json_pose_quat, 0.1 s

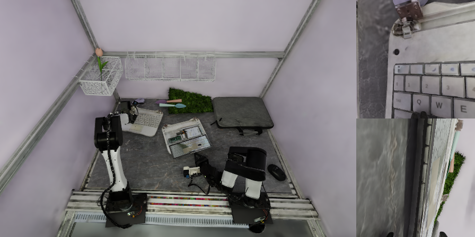R 229 -64 32, 87 35 -36, 31 18 93, 35. L 550 392 38, 65 25 -71, -20 -85 -48, 0. Camera -139 49 858, 63 -1 -78, -2 -100 0
{"right": {"position": [0.229, -0.064, 0.032], "rotation": [0.329, 0.446, 0.693, 0.461], "gripper": 0.035}, "left": {"position": [0.550, 0.392, 0.038], "rotation": [0.202, -0.908, 0.182, -0.319], "gripper": 0.000}}

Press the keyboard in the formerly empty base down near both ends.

{"right": {"position": [0.229, -0.065, 0.034], "rotation": [0.330, 0.447, 0.691, 0.462], "gripper": 0.036}, "left": {"position": [0.532, 0.392, 0.014], "rotation": [0.190, -0.923, 0.193, -0.274]}}
